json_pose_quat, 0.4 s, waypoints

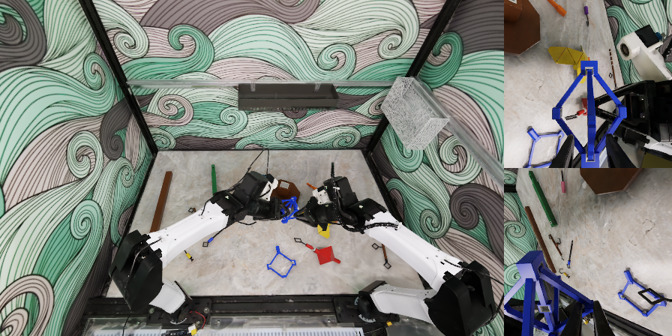R 255 -92 169, 28 65 -70, -32 -63 -71, 11. L 250 -36 203, 19 -76 -62, -31 -64 70, 33. Camera -135 75 876, 65 -1 -76, -1 -100 1
{"right": {"position": [0.255, -0.092, 0.169], "rotation": [0.379, -0.899, 0.206, -0.071], "gripper": 0.011}, "left": {"position": [0.250, -0.036, 0.203], "rotation": [0.410, 0.893, -0.101, 0.153], "gripper": 0.033}}

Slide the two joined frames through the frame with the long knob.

{"right": {"gripper": 0.000}, "left": {"rotation": [0.410, 0.894, -0.100, 0.152], "gripper": 0.000}}
